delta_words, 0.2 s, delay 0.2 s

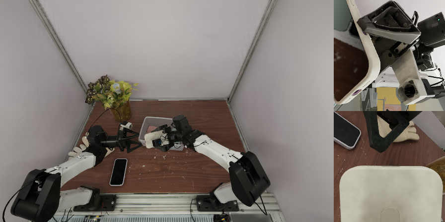R -73 677 396, -86 49 16, -20 -62 76, 76. L -154 627 362, 100 1 5, 1 -100 1, 93. Camera 871, -1 75 66, 100 2 0

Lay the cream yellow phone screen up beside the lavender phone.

R left 26 up 55 near 81 tipaway 42 ccw 24 tipleft 21 close 16 L right 0 tipaway 0 open 1
